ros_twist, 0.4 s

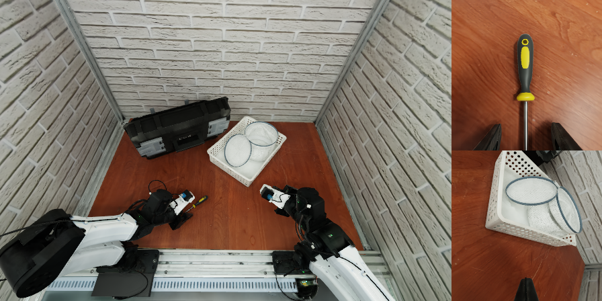R 217 -216 162, 83 31 -46, 56 -45 70, 0. L 185 129 15, 43 -53 -73, -77 -63 0, 49. Camera -118 -12 816, 62 -2 -79, 0 -100 3

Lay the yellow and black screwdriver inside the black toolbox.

right_twist: {linear: {x: 0.000, y: 0.000, z: 0.000}, angular: {x: 0.00, y: 0.00, z: 0.00}}
right_gripper: {position: 0.000}
left_twist: {linear: {x: 0.007, y: -0.007, z: -0.009}, angular: {x: 0.00, y: 0.01, z: 0.01}}
left_gripper: {position: 0.050}
